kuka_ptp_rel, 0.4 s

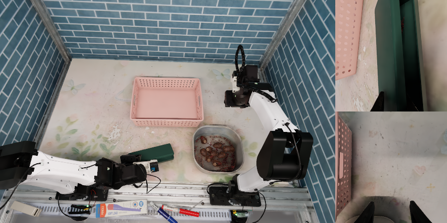R joints -1 88 70 -44 -1 -3, 374 -303 148, 45 2 -89, 4 -100 0, 47. L joints -83 68 20 -13 -37 13, 130 87 44, 65 -31 -70, -76 -18 -63, 25. Camera -143 -18 877, 53 -1 -85, 3 -100 2

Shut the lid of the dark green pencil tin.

R: GRIP(47.5)
L: PTP_REL {A1 -5.30, A2 0.58, A3 6.44, A4 -15.48, A5 0.70, A6 -6.44}
L: GRIP(34.4)
